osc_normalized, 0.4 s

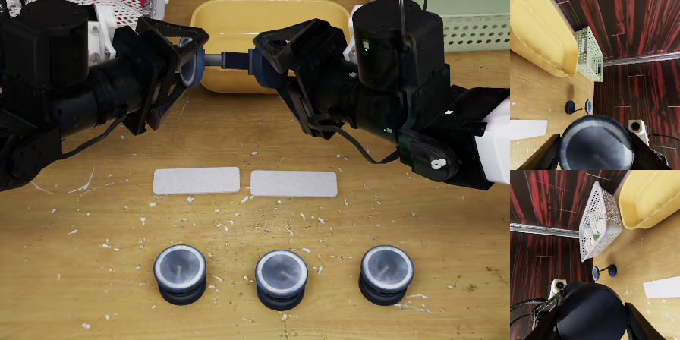R 294 -30 226, 71 64 -30, -8 -35 -93, 57. L 310 63 216, 68 -69 -26, 5 -31 95, 61. Camera -258 -1 726, 63 -1 -78, -1 -100 0

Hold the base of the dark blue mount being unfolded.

[-0.004, 0.027, 0.058, 0.266, -0.046, 0.319, 0.63, -0.037, -0.058, 0.086, -0.258, -0.044, -0.289, 0.54]
